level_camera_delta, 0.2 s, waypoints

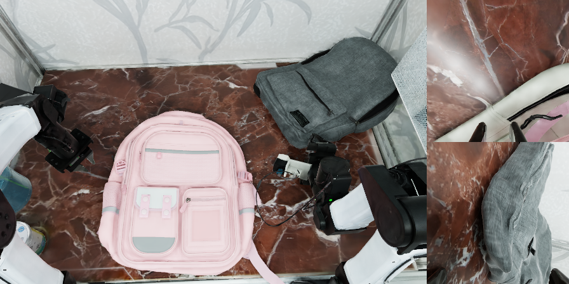R 265 740 381, 5 39 92, 2 -92 39, 90. L -347 703 325, 14 99 -2, 59 -6 81, 20. Camera 789, -2 87 48, 100 2 0

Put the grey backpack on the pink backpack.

R501487487499505508496 L504501492513528496505
